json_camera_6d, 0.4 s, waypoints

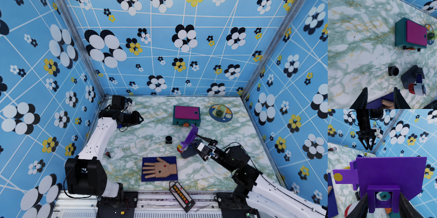R 149 148 691, -76 -48 44, 52 -85 -3, 44. L -139 65 828, 45 15 88, 87 -28 -40, 37. Camera 883, 0 -64 -77
{"right": {"position": [0.149, 0.148, 0.691], "rotation": [-0.384, -0.207, -0.900, 0.521, -0.853, -0.026], "gripper": 0.044}, "left": {"position": [-0.139, 0.065, 0.828], "rotation": [-0.186, -0.949, 0.253, 0.871, -0.279, -0.404], "gripper": 0.037}}

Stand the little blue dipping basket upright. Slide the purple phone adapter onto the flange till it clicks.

{"right": {"position": [0.149, 0.148, 0.691], "rotation": [-0.383, -0.207, -0.900, 0.521, -0.853, -0.026], "gripper": 0.037}, "left": {"position": [-0.026, 0.068, 0.746], "rotation": [-0.289, -0.594, 0.750, 0.708, -0.660, -0.250], "gripper": 0.032}}
